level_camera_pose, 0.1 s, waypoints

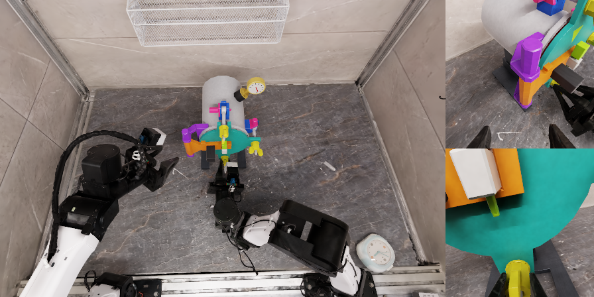R 8 721 314, -1 2 100, 98 19 0, 22. L -145 594 282, 54 50 68, 79 0 -62, 50. Camera 838, 0 89 45, 100 0 0
R502680329499502600598519500022 L464648320554550568579500438050

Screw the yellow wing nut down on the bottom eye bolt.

R502680329498502600597526502010 L464648320553550568579500439051
